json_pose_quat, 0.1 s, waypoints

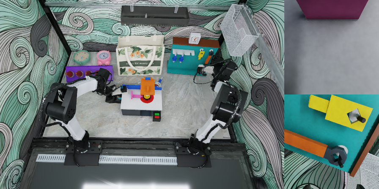R 488 -459 217, 98 -7 -18, 19 31 93, 50. L 280 120 76, 0 -61 -79, -100 2 -2, 44. Camera -194 -12 931, 51 0 -86, 1 -100 1
{"right": {"position": [0.488, -0.459, 0.217], "rotation": [0.533, 0.471, 0.608, 0.355], "gripper": 0.050}, "left": {"position": [0.280, 0.120, 0.076], "rotation": [0.226, 0.661, -0.676, 0.233], "gripper": 0.044}}

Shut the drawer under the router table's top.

{"right": {"rotation": [0.532, 0.471, 0.608, 0.354]}, "left": {"position": [0.278, 0.115, 0.079], "rotation": [0.242, 0.657, -0.673, 0.239]}}
